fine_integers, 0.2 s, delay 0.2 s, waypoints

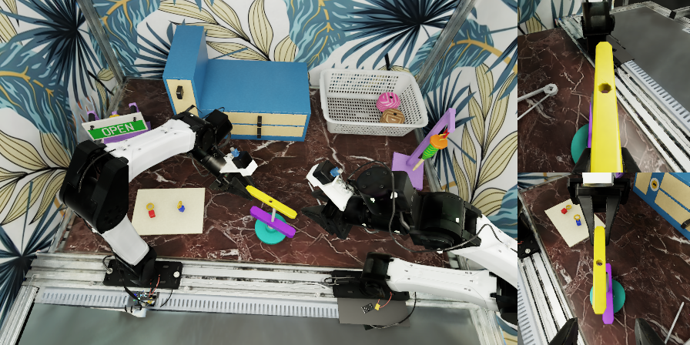R 106 -109 273, 39 69 -61, 87 -50 -1, 41. L 170 25 183, -47 -78 -42, -87 50 5, 18. Camera -173 6 848, 52 0 -86, 4 -100 2
10563,-10851,27344,-21421,-12336,-10512,4135,17034,2467,18268,10587,-17647,6186,1757

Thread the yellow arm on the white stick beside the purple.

10451,-10983,27643,-21601,-12364,-10329,4226,17458,1509,18331,10365,-17694,6445,0
